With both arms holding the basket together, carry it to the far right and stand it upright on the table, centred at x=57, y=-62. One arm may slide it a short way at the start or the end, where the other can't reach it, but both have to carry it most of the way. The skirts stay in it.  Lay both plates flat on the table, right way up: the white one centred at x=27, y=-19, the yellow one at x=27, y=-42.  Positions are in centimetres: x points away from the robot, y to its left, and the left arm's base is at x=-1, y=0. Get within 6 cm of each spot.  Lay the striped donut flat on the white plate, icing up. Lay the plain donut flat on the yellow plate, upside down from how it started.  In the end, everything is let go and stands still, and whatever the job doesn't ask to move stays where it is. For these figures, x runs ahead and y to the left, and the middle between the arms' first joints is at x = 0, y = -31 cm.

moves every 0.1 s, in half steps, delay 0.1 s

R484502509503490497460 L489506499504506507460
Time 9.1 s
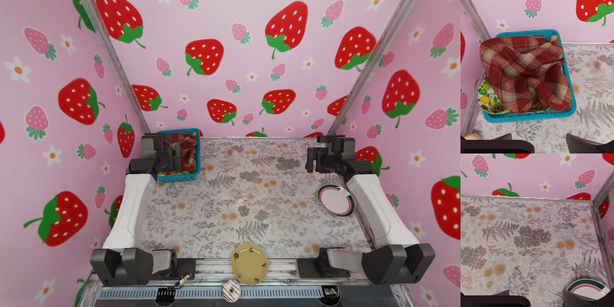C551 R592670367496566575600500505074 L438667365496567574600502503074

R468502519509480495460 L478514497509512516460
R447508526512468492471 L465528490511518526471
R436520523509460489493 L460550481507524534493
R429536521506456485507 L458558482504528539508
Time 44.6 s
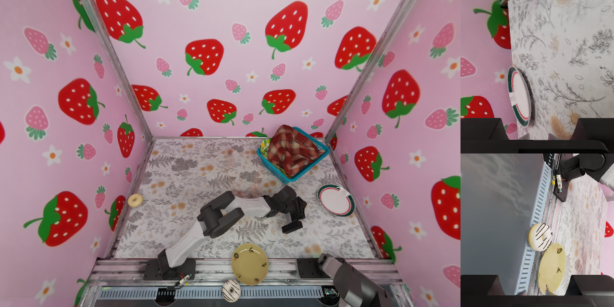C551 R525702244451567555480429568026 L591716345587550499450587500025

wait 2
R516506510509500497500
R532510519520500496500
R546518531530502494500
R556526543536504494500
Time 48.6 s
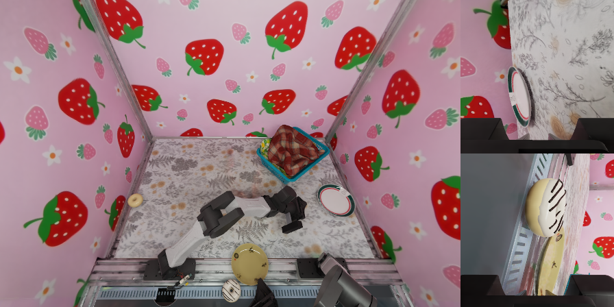C551 R530721269456550575476413544026 L591716345587550499450587500025

R487498519
R489498518
R491500518
R497502511
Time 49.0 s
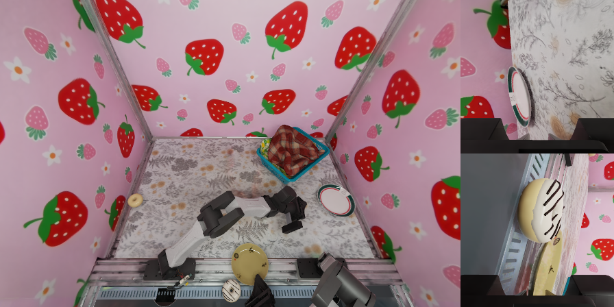C551 R528722272455549575476413543026 L591716345587550499450587500025

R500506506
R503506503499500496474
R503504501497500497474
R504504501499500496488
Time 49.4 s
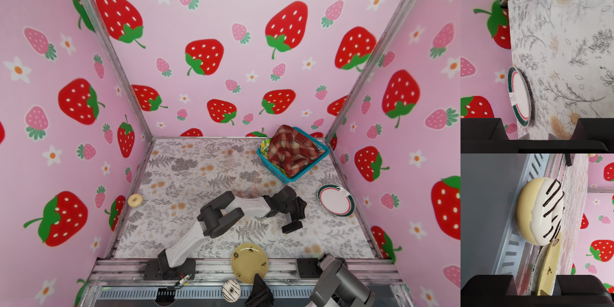C551 R527722273455549575475413542007 L591716345587550499450587500025

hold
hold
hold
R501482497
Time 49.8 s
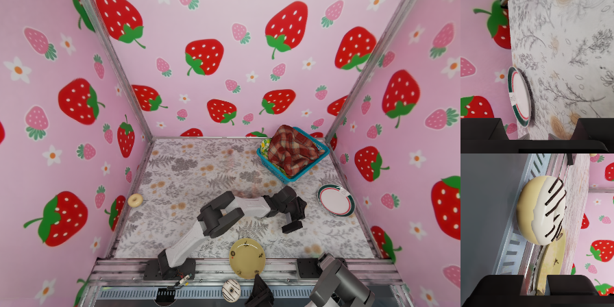C551 R527722274456549575474413542002 L591716345587550499450587500025

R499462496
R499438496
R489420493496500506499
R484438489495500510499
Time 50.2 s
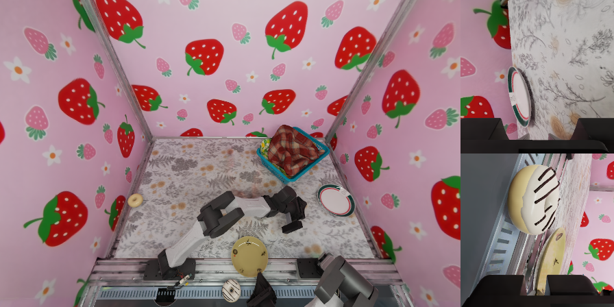C551 R530717274458551575471414542002 L591716345587550499450587500025

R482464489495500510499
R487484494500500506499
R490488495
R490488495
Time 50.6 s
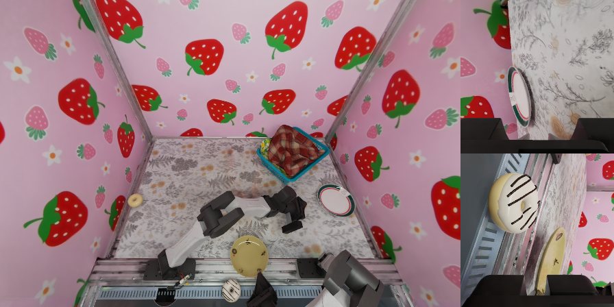C551 R529712274457551574473414544002 L591716345587550499450587500025

R488488496
R490490495
R493492498
R496494499
